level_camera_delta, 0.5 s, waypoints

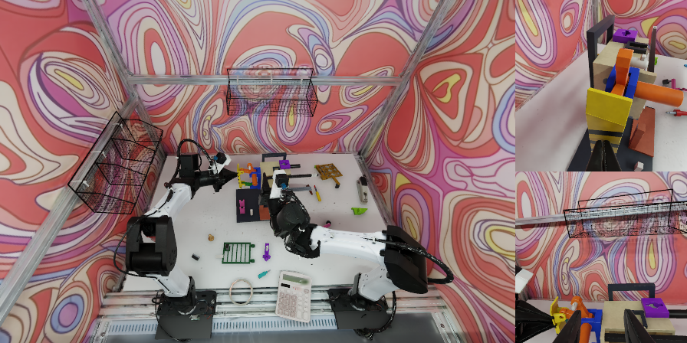R 47 550 438, -17 -15 97, 98 10 18, 35. L -90 660 529, 87 30 39, 41 -1 -91, 0. Camera 890, 1 77 64, 100 -1 0

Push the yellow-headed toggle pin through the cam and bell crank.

R595460513510499494501 L500500500500500500500
